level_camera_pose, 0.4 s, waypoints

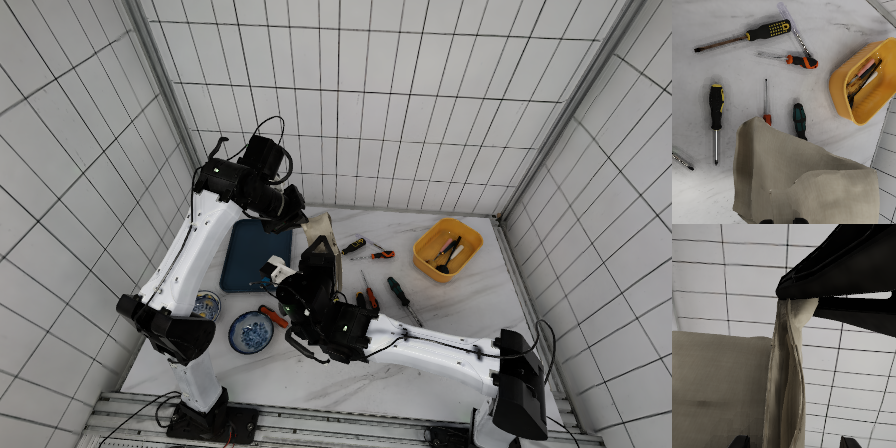R -21 518 396, 9 6 99, -3 -100 7, 41. L -70 519 476, 48 81 34, 79 -56 23, 9. Camera 857, 1 74 67, 100 -2 0
R495629349509506599497400507041 L483630369548581534579444523009

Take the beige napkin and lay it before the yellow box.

R494630350506508600496400508000 L483630369548581534579443523000
